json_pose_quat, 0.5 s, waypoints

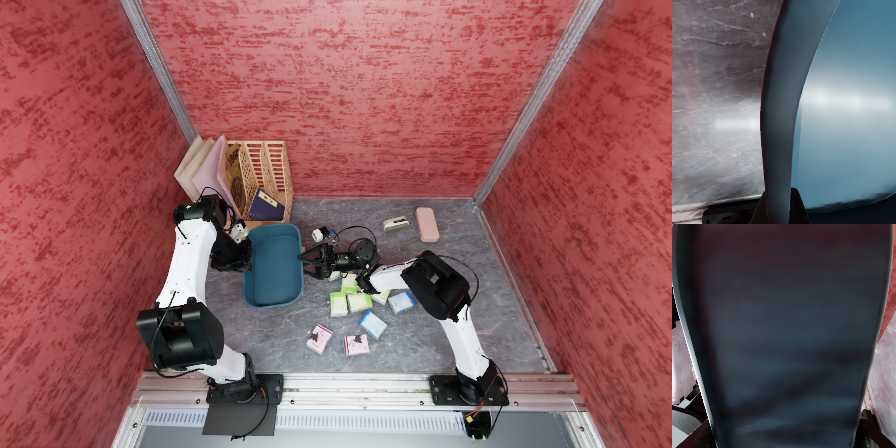R 286 159 205, -15 98 16, 14 18 -97, 75. L 265 310 210, 6 -23 -97, 8 -97 24, 6. Camera -120 59 879, 63 0 -77, 1 -100 0
{"right": {"position": [0.286, 0.159, 0.205], "rotation": [0.762, -0.639, -0.105, -0.007], "gripper": 0.075}, "left": {"position": [0.265, 0.310, 0.210], "rotation": [0.118, 0.992, 0.044, 0.024], "gripper": 0.006}}

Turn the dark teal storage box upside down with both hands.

{"right": {"position": [0.293, 0.158, 0.215], "rotation": [0.762, -0.632, -0.133, -0.043], "gripper": 0.059}, "left": {"position": [0.271, 0.309, 0.221], "rotation": [0.110, 0.991, 0.035, 0.066], "gripper": 0.000}}
